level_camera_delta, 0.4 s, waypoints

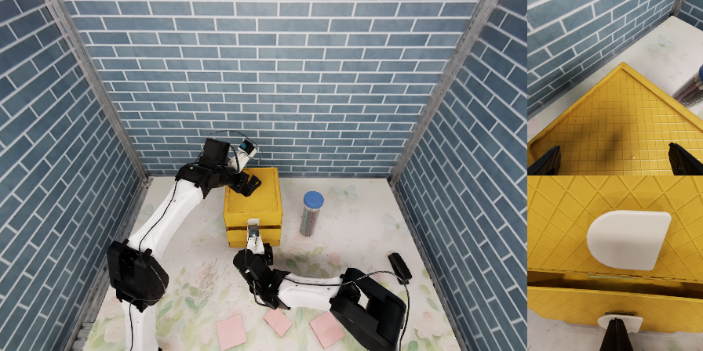R -34 763 422, -12 35 93, 99 -1 14, 0. L -54 614 573, 52 63 57, 74 1 -68, 93. Camera 888, 0 73 68, 100 0 0

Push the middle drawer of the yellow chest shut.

R500503517502502502500 L500500500500500500501
